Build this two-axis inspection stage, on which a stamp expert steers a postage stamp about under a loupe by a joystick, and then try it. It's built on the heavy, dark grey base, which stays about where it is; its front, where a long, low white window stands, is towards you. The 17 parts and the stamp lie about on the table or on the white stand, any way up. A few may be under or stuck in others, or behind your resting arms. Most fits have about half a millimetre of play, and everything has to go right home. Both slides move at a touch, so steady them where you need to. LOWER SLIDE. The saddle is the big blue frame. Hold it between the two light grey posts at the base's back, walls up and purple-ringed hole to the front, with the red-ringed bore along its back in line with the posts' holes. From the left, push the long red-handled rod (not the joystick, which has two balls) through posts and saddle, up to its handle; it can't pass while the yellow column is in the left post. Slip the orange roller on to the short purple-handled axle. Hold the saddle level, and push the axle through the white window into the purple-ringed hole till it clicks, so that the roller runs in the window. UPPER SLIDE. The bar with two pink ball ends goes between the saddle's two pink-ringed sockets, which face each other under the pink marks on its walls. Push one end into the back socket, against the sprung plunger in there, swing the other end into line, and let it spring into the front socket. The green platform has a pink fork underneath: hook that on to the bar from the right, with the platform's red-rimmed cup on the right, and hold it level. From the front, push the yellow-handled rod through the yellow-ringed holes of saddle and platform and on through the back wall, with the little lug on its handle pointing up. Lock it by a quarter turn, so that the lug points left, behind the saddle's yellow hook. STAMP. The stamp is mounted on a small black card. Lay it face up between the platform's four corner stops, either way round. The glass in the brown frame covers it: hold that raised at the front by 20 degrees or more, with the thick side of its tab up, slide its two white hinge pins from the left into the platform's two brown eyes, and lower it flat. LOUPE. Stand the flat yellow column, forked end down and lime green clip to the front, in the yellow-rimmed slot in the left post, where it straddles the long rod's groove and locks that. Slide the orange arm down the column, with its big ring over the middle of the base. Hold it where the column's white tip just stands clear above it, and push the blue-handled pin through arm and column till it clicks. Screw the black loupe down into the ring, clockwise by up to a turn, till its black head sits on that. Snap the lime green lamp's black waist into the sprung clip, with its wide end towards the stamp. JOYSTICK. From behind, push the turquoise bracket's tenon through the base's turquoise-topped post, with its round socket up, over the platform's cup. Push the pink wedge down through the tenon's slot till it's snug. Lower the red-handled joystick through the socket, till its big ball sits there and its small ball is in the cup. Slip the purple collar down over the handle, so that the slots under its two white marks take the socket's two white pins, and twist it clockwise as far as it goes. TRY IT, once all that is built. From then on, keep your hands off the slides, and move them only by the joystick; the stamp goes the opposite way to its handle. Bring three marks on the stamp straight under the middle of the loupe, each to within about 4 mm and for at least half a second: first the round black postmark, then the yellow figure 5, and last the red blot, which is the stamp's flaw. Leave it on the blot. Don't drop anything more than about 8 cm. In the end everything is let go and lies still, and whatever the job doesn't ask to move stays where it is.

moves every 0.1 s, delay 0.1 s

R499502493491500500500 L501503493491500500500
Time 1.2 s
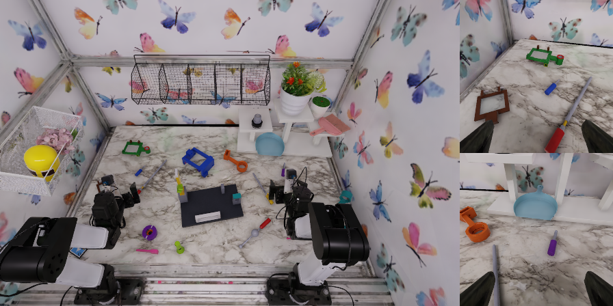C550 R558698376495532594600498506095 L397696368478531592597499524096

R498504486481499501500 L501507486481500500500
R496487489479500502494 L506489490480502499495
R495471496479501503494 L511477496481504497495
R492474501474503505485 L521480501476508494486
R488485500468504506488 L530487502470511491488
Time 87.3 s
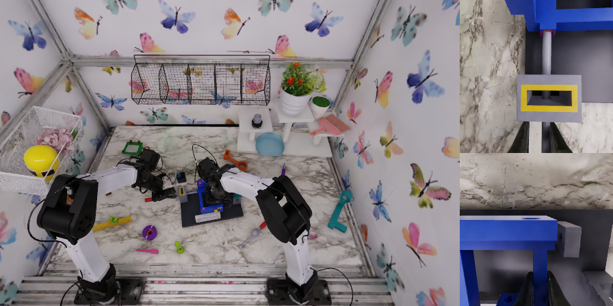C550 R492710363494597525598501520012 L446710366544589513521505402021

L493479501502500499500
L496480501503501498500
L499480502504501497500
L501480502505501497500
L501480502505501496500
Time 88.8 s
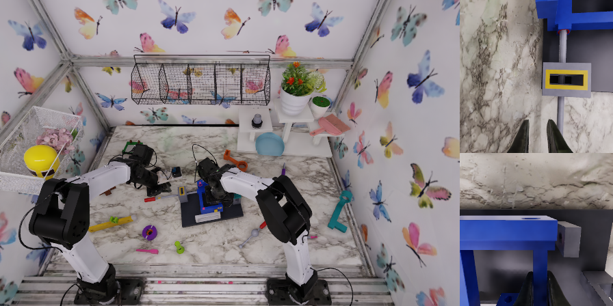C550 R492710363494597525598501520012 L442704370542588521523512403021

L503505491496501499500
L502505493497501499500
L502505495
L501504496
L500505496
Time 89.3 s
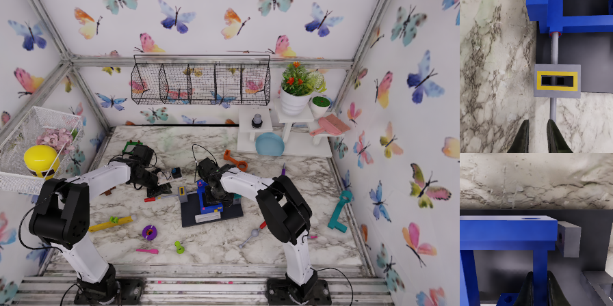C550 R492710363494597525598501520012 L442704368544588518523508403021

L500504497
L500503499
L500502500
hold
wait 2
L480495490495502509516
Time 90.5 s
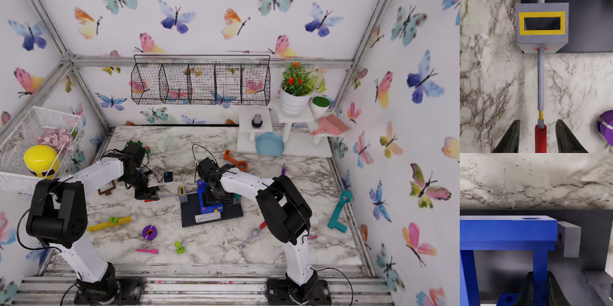C550 R492710363494597525598501520012 L431703363532594507518501402040

L477494501500498506500
L487493503502499504500
L492493503502500503500
L493493503502500503500
L493493503502499503500
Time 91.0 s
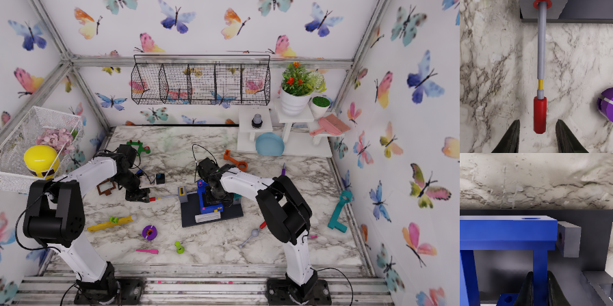C550 R492710363494597525598501520012 L422704361525597504520499402040

L493493503502499503500
L494493503
L495493503
L497494502
L499495501
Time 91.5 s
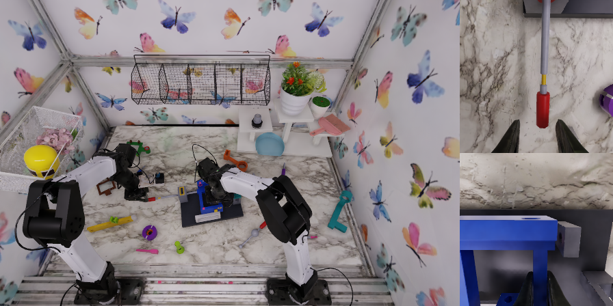C550 R492710363494597525598501520012 L420704361523597505521500402040

L500497501
hold
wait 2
L502504500499502501500
L503508501499504503500
L505513505501504503500
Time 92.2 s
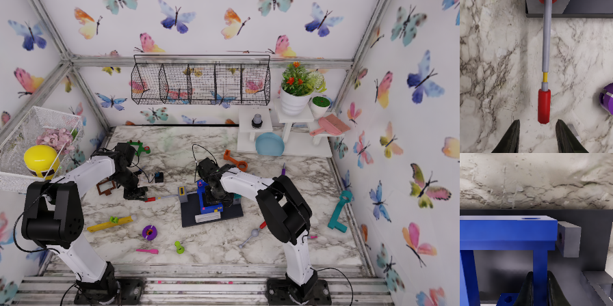C550 R492710363494597525598501520012 L420702362522597506521501402040

L505517508502503502500
L507520510503502501500
L506521507
L505523500
L504523495495501500500
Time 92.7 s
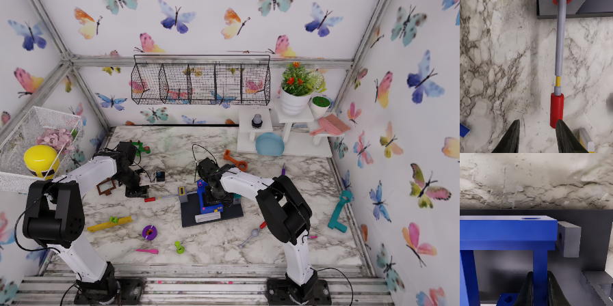C550 R492710363494597525598501520012 L420703365521597511519507402040

L505523491494501500500
L505523490493501500500
L505523488493501500500
L505522489493501500500
L505521490494501500500
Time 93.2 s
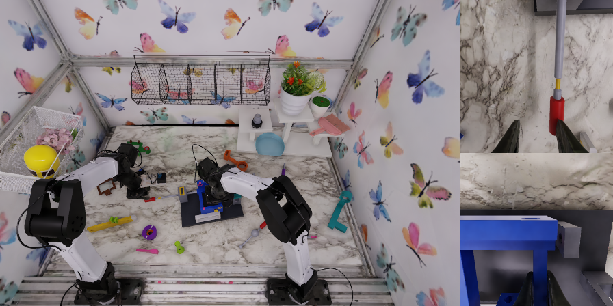C550 R492710363494597525598501520012 L420706365521597510519506402040

L505520491494501500500
L505520491494501500500
L505520491494501500500
L505520491494501500500
L505520491494501500500
L505519490494501500500
L504519490494501500500
L504520490494501500500
L505519490494501500500
L505519490494501500500
L504520490494501500500
L504520490494501500500
L505519490494501500500
L502513484491500500500
L499507479489500501500
L498501480489500501500
L497495481490500501500
L497490493496500500500
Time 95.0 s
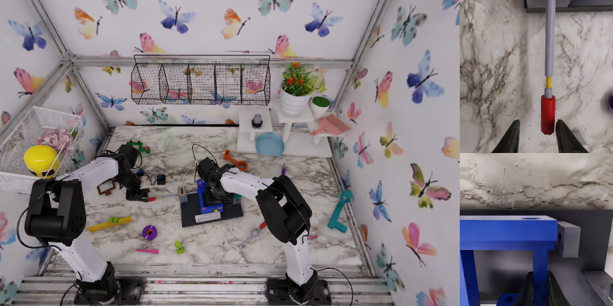C550 R492710363494597525598501520012 L420706362520598505518501402040

L497485504501500500500
L498488506
L499491504
L498494501
L498495500
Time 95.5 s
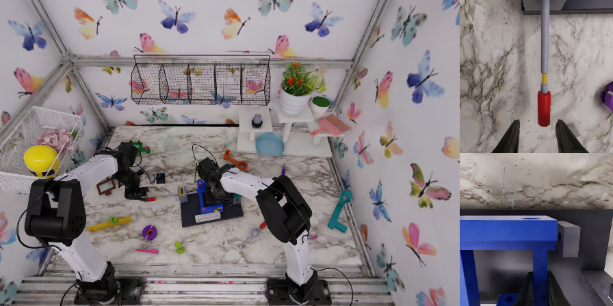C550 R492710363494597525598501520012 L420704362520598503518500402040

L498495501
L498495501
L499495501
L499497501
L500497501
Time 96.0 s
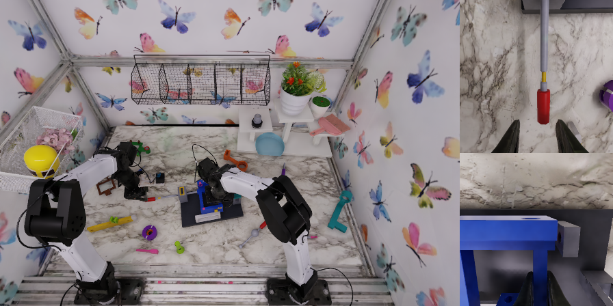C550 R492710363494597525598501520012 L420703362520598503518499402040

L500497501
L500498501
hold
hold
hold
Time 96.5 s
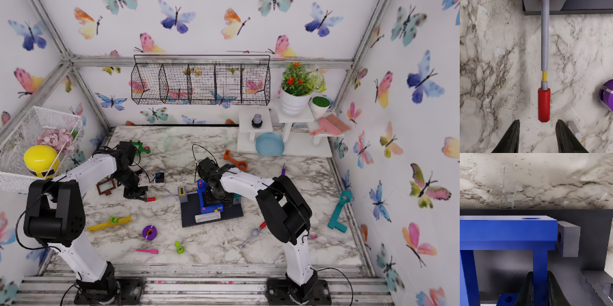C550 R492710363494597525598501520012 L420702362520598504518500402040

hold
L502501500
L504501500
L504501500
L503501500
L502501500
L502501500
L502501500
L502501500
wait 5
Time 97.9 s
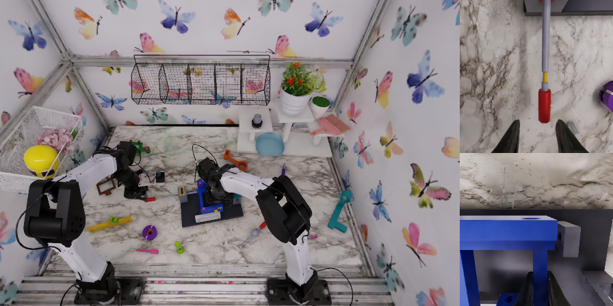C550 R492710363494597525598501520012 L420702362520598504519500402040

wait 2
L500506500500501501500
L500510501
L501515505501501502500
L501518507502500501500
L502519509503500501500
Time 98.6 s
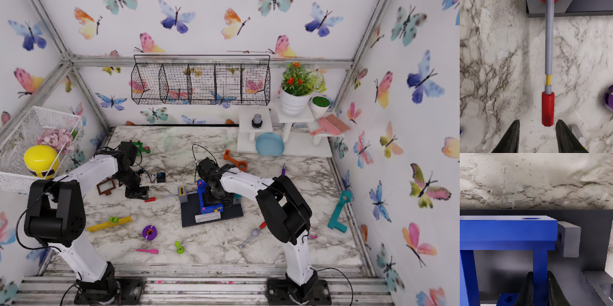C550 R492710363494597525598501520012 L420703363520598506518502402040

L501518507
L501518502
L500518498496500501500
L500519493494500501500
L500519492494500501500
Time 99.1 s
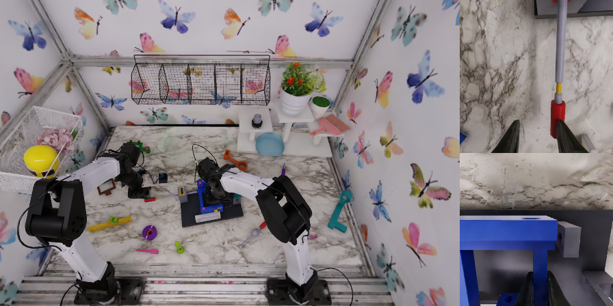C550 R492710363494597525598501520012 L421706365519598510518507402040

L500520491493500501500
L500521490493500501500
L500521490493500501500
L500521490493500501500
L500521490493500501500
L500521490493500501500
L500521489493500501500
L500521489493500501500
L500521489492500501500
L500521489492500501500
L500521489493500501500
L500521490493500501500
L500521490493501501500
L500521489493501501500
L500521489493501501500
L497515484490500501500
L494509478487500501500
L494502479488500501500
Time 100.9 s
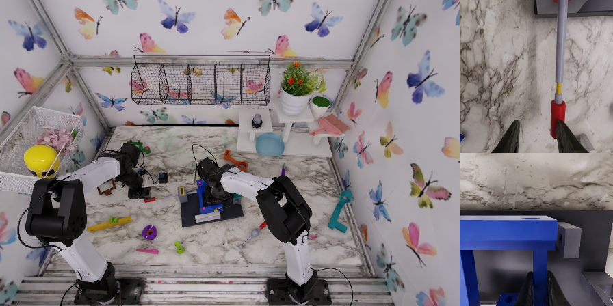C550 R492710363494596525598501520012 L421706365519598510519506402040

L493496481489500501500
L494491493495500500500
L495486505501500500500
L495489506
L495492503
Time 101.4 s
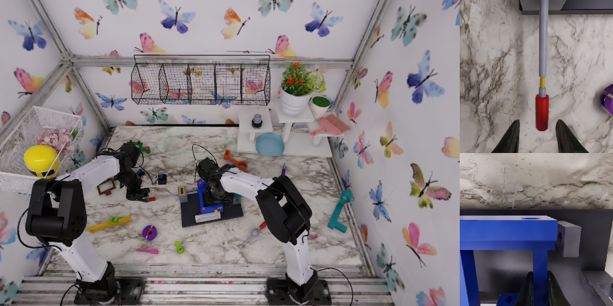C550 R492710363494597525598501520012 L421704362519598504519500402040

L495495501
L496495500
L496496501
L496496501
L496496501
L498497501
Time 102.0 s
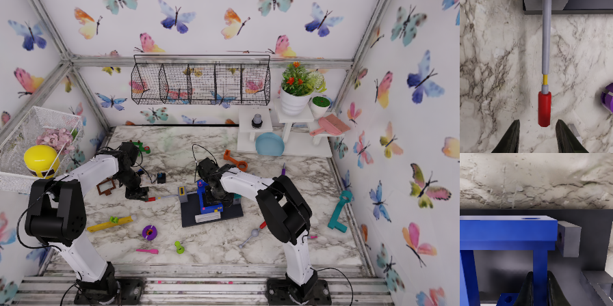C550 R492710363494597525598501520012 L420703362519598504519500402040

L499498500
hold
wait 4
L500501501500501499500
hold
hold
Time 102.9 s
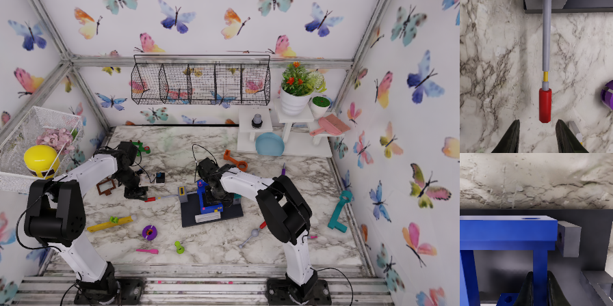C550 R492710363494597525598501520012 L420703362519598504518501402040

hold
hold
hold
hold
hold
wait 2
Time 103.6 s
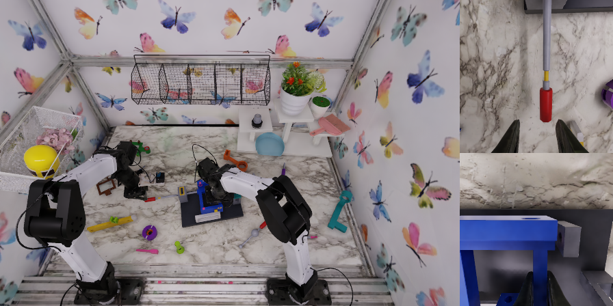C550 R492710363494597525598501520012 L420702362519598504517501402040

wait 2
L502506500
L503510500
L504515504502500500500
L505520506502500500500
L504522506502500500500
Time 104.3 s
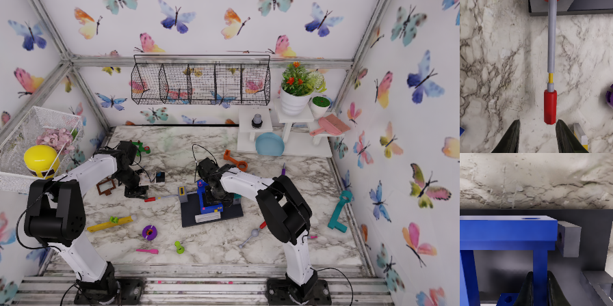C550 R492710363494597525598501520012 L420703364520598507517503402040

L504518505
L504515500
L504514495498500501500
L504516491496500501500
L504519488495500501500
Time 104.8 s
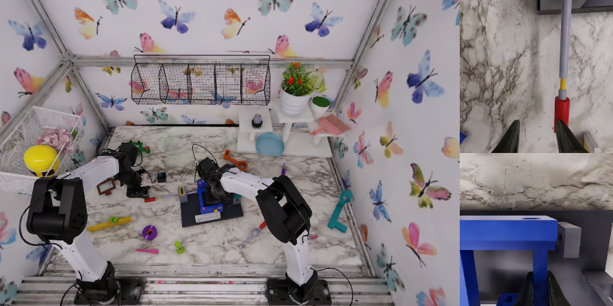C550 R492710363494597525598501520012 L420706366520598509517506402040

L504521486494500501500
L504522485493500501500
L504521485493500501500
L504521486493500501500
L504521485493500501500
L504521486493500501500
L504521486493500501500
L504521486493500501500
L504521486493500501500
L504521486493500501500
L504521486493500501500
L504521486493500501500
L504521486493500501500
L504521486494500501500
L504521486494500501500
L502515480491499501500
L499509474488499501500
L498503476489499501500
L497497477490499501500
L497492484493499501500
L497487494498500501500
L498487501
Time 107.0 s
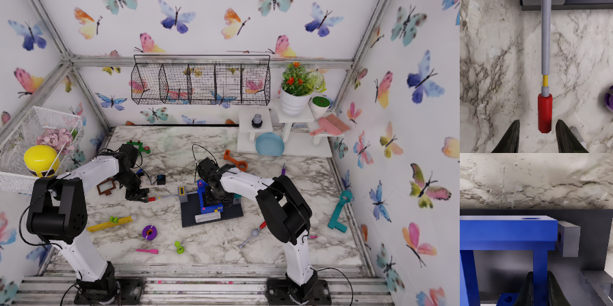C550 R492710363494597525598501520012 L420706362520598503518499402040

L499490501
L498494498
L498495497
L498495498
L499495498
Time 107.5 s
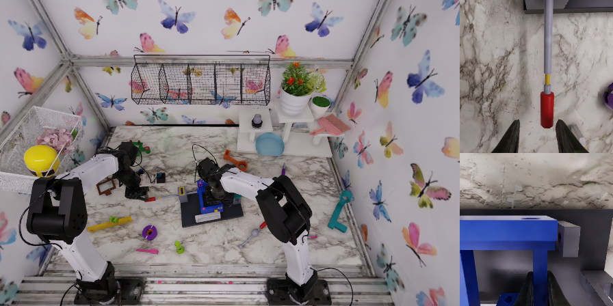C550 R492710363494597525598501520012 L420704363520598503517499402040

L499495498
L499496499
L499499499
hold
L499501499
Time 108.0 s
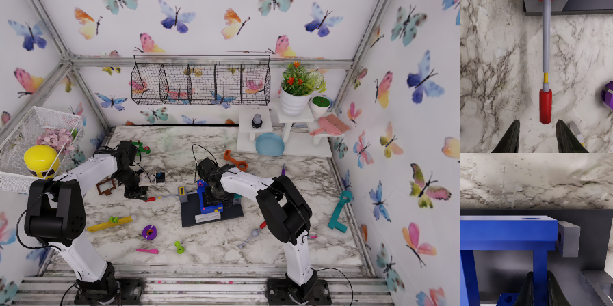C550 R492710363494597525598501520012 L420703362520598504517501402040

hold
hold
hold
hold
L499501499
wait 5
L501506499
L503510499
L505515505502500499500
L506515511505500499500
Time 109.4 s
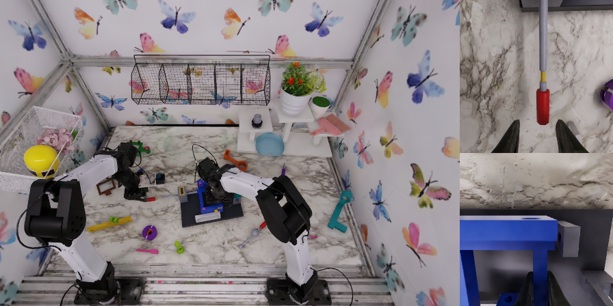C550 R492710363494597525598501520012 L420704361519598503517500402040

L506515515506500499500
L505513513505500499500
L505513508502500500500
L505514502499500500500
L505516499497500500500
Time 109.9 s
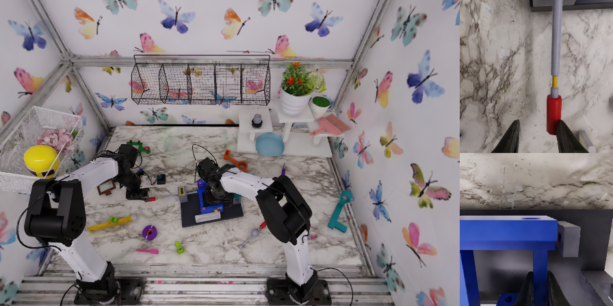C550 R492710363494597525598501520012 L420706364520598509518505402040

L505518497496500500500
L505519495495500500500
L505520494494500500500
L505520494495500500500
L505520495495500500500
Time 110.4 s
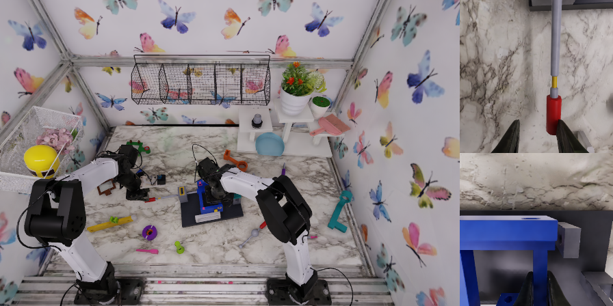C550 R492710363494596525598501520012 L420707363520598508518505402040

L505520495495501500500
L505520495495501500500
L505520495495501500500
L505520495495501500500
L505520495495501500500
L505520495495501500500
L502513488492500500500
L499505482489500500500
L499498483490500500500
L499490487492500499500
L503484498498500497500
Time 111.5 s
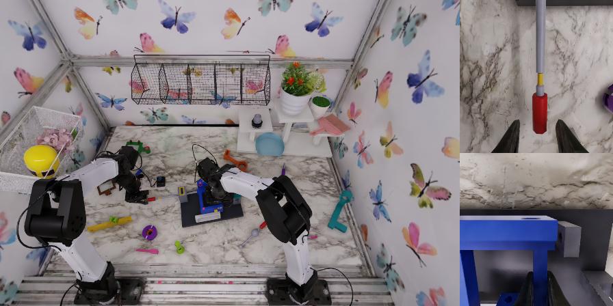C550 R492710363494597525598501520012 L420707360519598502519498402041

L505479506503499496500
L505483506504499496500
L506487505503500496500
L505492505502500496500
L505494505501500497500
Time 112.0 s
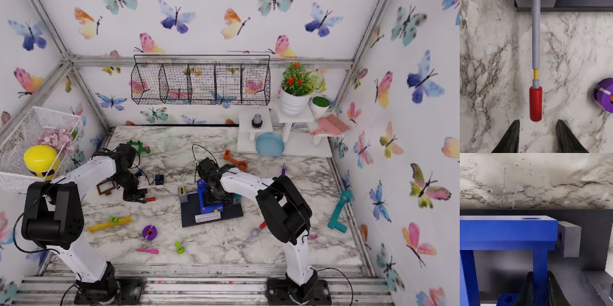C550 R492710363494597525598501520012 L419703359520598502519499402041

L505495505501500497500
L505495505502500497500
L504496504501500497500
L503498502
L502499502
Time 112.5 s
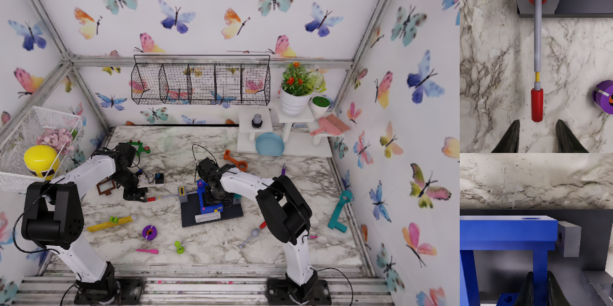C550 R492710363494597525598501520012 L420702360522597503519499402041

hold
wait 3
L501506500500501500500
L503511501501501499500
L505516505503501499500
L506519507504501499500
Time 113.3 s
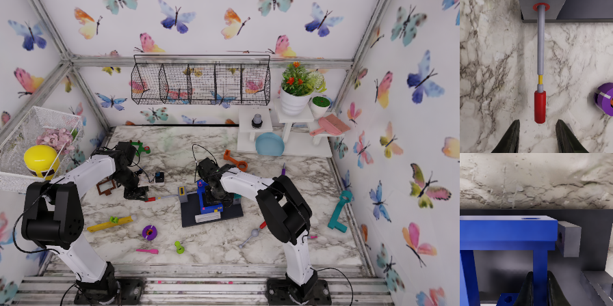C550 R492710363494597525598501520012 L421701361524597505519500402041

L506520508504501499500
L505517508503501500500
L504517502500501500500
L504517497497501500500
L505518492495501500500
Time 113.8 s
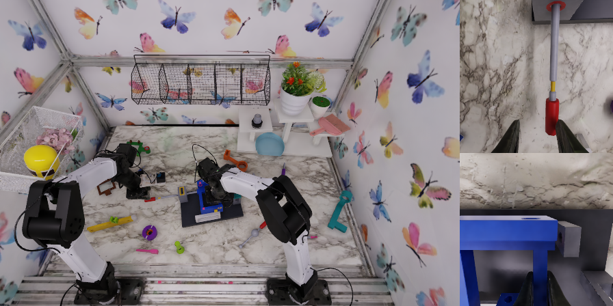C550 R492710363494597525598501520012 L421705364525596510519505402041

L505518490495501500500
L505519489494500500500
L505517490495500500500
L505514492496500501500
L504512493496501501500
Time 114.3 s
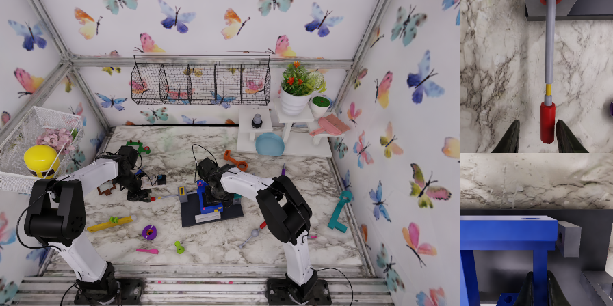C550 R492710363494597525598501520012 L422707363525597507519503402041

L504511494497501501500
L503511494497501501500
L503511494497500500500
L502510495
L500506497
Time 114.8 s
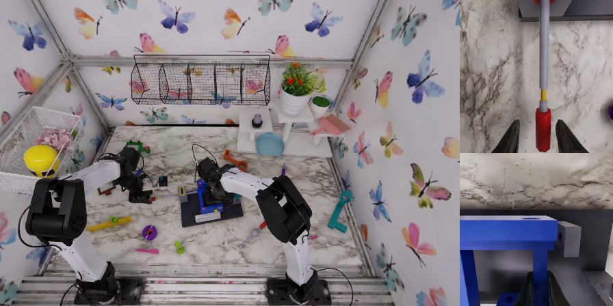C550 R492710363494597525598501520012 L423709361525597505519501402041

L500502500
hold
hold
hold
L500500499500501500495
L500500499500501500495
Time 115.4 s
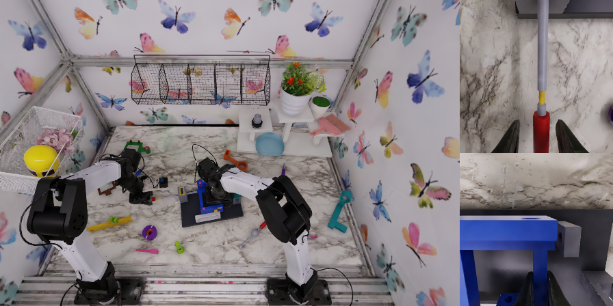C550 R492710363494597525598501520012 L423710361525597505519500402040

L500500499500500500495
L500500500500500500495
L500500500500500500495
L500499500500501500495
L500499500500501500495
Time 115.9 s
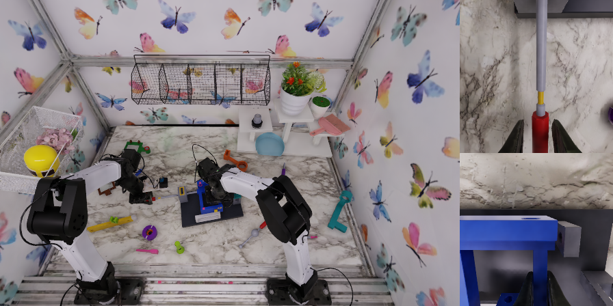C550 R492710363494597525598501520012 L423710361524597504519500402032

L500499500500500500495
L500499500500500500495
L500499500500500500495
L500499500500500500495
L500499500500500500495
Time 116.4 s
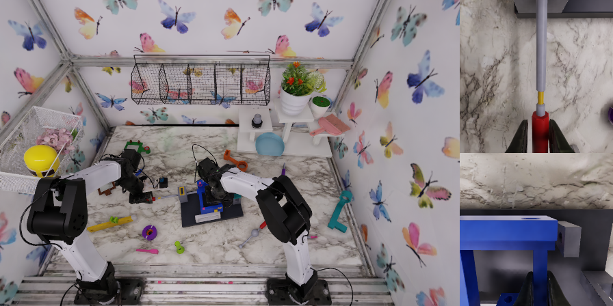C550 R492710363494597525598501520012 L423710361524597504519500402024

L500499500500500500495
L500499500500500500495
L500499500500500500495
L500499501500500500495
L500499501500500500495
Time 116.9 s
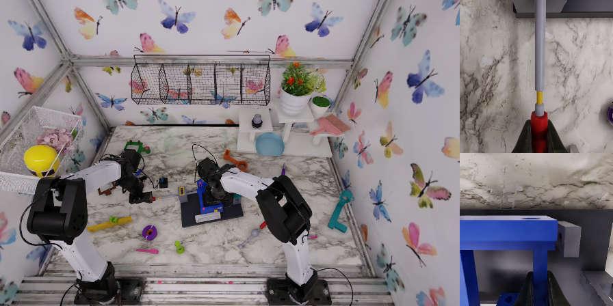C550 R492710363494597525598501520012 L423710361524597504519499402016

L500499501500500500495
L500499501500500500495
L500499501500500500508
hold
hold
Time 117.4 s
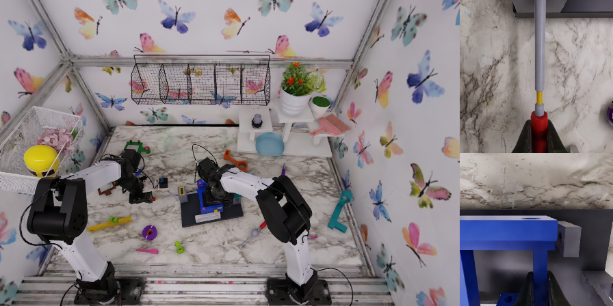C550 R492710363494597525598501520012 L423710361524597504519499402016

hold
hold
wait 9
R501501501 L503500503
R502501501500500501490 L506499504501499499500
R503501501 L507499504
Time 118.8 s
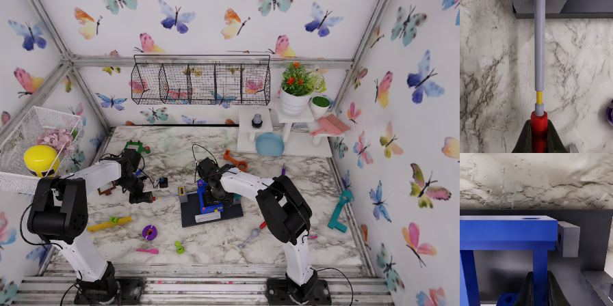C550 R492710363494597525598501520012 L423710361524597503519499402016

R502501501 L508499504
R502501501 L511499504
L512499504
L513500504
L513500505
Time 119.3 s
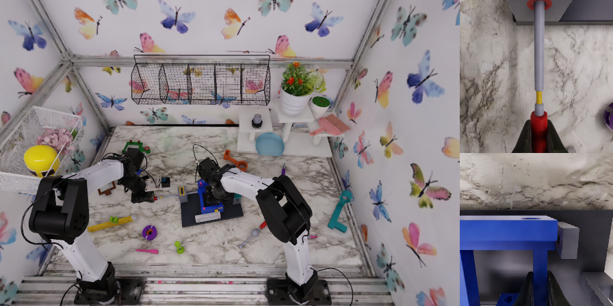C550 R492710363494597525598501519012 L425710361524597503519498402016

L514501505
L516501506502500497500
L500500500500500500500
R500500500 L500500500
hold
